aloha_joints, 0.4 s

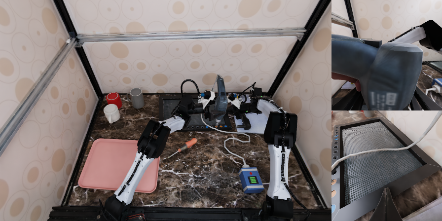R joints -8 149 122 -42 -51 -64, 568 -248 33, 32 74 -59, 91 -40 -1, 0. L joints -33 152 116 50 57 -8, 465 -167 193, -1 -99 13, -100 0 -5, 76. Camera -143 84 877, 65 3 -76, 2 -100 -3
[-0.584, 2.660, 2.022, 0.868, 0.988, -0.147, 0.81, -0.136, 2.602, 2.131, -0.733, -0.886, -1.111, 0.00]

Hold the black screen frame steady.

[-0.585, 2.692, 2.025, 0.867, 0.987, -0.149, 0.38, -0.134, 2.610, 2.120, -0.739, -0.853, -1.112, 0.00]
